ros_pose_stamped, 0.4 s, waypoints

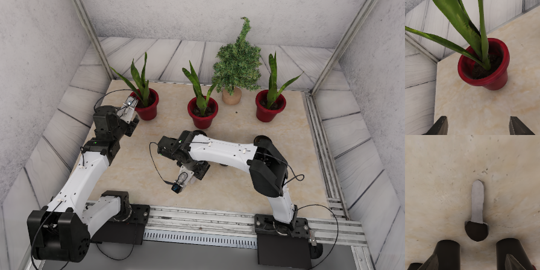R 170 36 104, 19 -13 -97, 49 87 -2, 62. L 327 315 227, 91 3 -42, -18 -87 -46, 55. Camera -174 -5 881, 55 3 -84, 7 -100 1
right_pose: {position: {x: 0.1700, y: 0.0357, z: 0.1036}, orientation: {x: 0.253, y: 0.961, z: -0.039, w: 0.107}}
right_gripper: {position: 0.0617}
left_pose: {position: {x: 0.3268, y: 0.3152, z: 0.2274}, orientation: {x: -0.818, y: 0.204, z: -0.517, w: 0.150}}
left_gripper: {position: 0.0546}

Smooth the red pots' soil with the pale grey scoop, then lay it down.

right_pose: {position: {x: 0.1706, y: 0.0371, z: 0.1051}, orientation: {x: 0.258, y: 0.960, z: -0.037, w: 0.105}}
right_gripper: {position: 0.0619}
left_pose: {position: {x: 0.3269, y: 0.3152, z: 0.2273}, orientation: {x: -0.818, y: 0.204, z: -0.517, w: 0.150}}
left_gripper: {position: 0.0544}
